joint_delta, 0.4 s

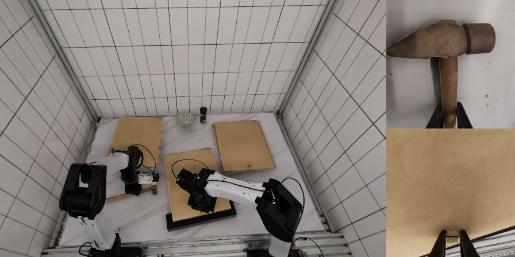R joints 57 106 74 -60 -1 72, 178 -32 65, -1 -2 -100, -26 -97 2, 20. L joints -5 104 59 -53 3 68, 263 269 16, -14 -5 -99, -95 -27 15, 15. Camera -113 1 919, 65 1 -76, 2 -100 0

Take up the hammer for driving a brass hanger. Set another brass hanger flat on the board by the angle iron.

R508497495513498513511 L500500500500500500485
